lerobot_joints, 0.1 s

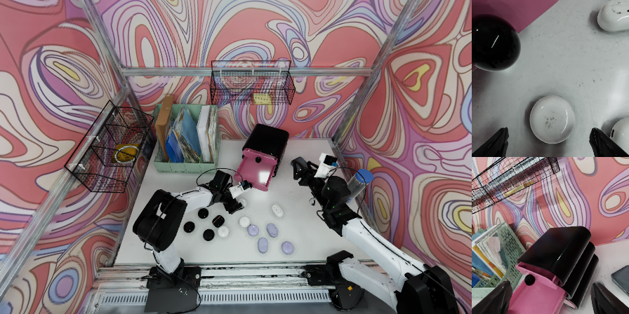R joints 18 56 29 24 4 25, 344 -204 274, 97 25 -4, 21 -88 -43, 70. L joints -30 99 51 -9 23 32, 305 51 48, 24 -58 -78, -93 -37 -1, 73. Camera -127 67 881, 64 -1 -77, -1 -100 0
{"right_j1.pos": 18.5, "right_j2.pos": 55.7, "right_j3.pos": 29.2, "right_j4.pos": 24.2, "right_j5.pos": 4.0, "right_j6.pos": 24.8, "right_grip.pos": 73, "left_j1.pos": -29.9, "left_j2.pos": 98.6, "left_j3.pos": 50.6, "left_j4.pos": -9.3, "left_j5.pos": 22.9, "left_j6.pos": 31.8, "left_grip.pos": 76}

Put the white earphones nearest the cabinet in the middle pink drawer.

{"right_j1.pos": 8.7, "right_j2.pos": 46.7, "right_j3.pos": 26.4, "right_j4.pos": 14.7, "right_j5.pos": -13.0, "right_j6.pos": 12.8, "right_grip.pos": 75, "left_j1.pos": -31.5, "left_j2.pos": 103.6, "left_j3.pos": 49.7, "left_j4.pos": -3.6, "left_j5.pos": 22.3, "left_j6.pos": 30.0, "left_grip.pos": 76}
